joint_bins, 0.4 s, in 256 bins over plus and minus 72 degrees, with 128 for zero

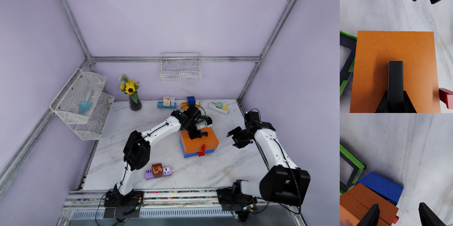R joints -11 75 62 -61 -13 51, 269 -313 142, 29 18 -94, -81 -48 -34, 55. L joints -48 120 109 -49 22 24, 296 -124 158, 3 -59 -80, -98 -17 9, 16. Camera -128 63 874, 64 -1 -77, -2 -100 0

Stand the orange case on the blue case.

128 128 128 128 128 128 155 128 128 128 128 128 128 0
